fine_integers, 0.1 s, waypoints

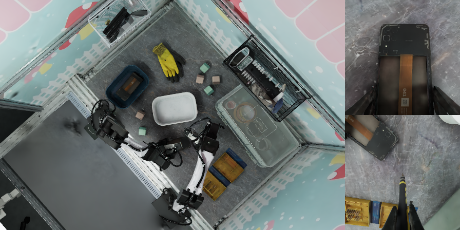R 330 -110 140, 0 -1 -100, 94 34 -1, 15. L 185 -36 16, 57 -22 -79, -35 -94 0, 73. Camera 247 42 1517, 3 4 -100, 78 -62 0
32977,-10966,13969,17974,25721,-185,1520,18517,-3564,1565,28180,-5155,9676,7290

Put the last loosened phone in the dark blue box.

33877,-12988,15093,18717,25293,-253,100,18596,-3604,4546,28088,-5227,9746,3113
